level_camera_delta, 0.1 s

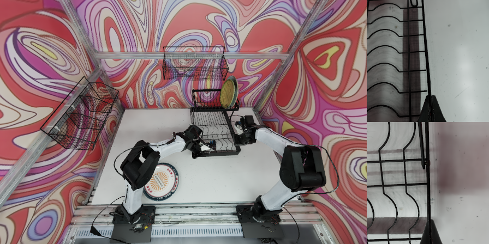R 345 733 428, -2 96 29, 100 1 4, 3. L 127 726 344, 63 78 -1, 2 -2 -100, 3. Camera 794, 0 77 63, 100 0 0

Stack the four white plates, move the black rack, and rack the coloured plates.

R466481506509504500497 L462478513502501495497
